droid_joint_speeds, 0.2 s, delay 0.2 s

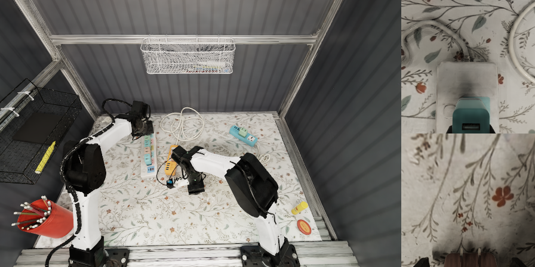R joints 44 118 83 -54 1 -57, 270 -37 21, 0 0 -100, 98 20 0, 67. L joints -12 128 105 -36 -11 -20, 549 218 88, 54 8 -84, 17 -98 2, 26. Camera -52 -61 793, 63 -1 -77, -2 -100 0

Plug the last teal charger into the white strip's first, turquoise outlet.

[0.00, 0.00, 0.00, 0.00, 0.00, 0.00, 0.29, 0.00, 0.01, 0.03, -0.02, 0.00, 0.04, 0.89]
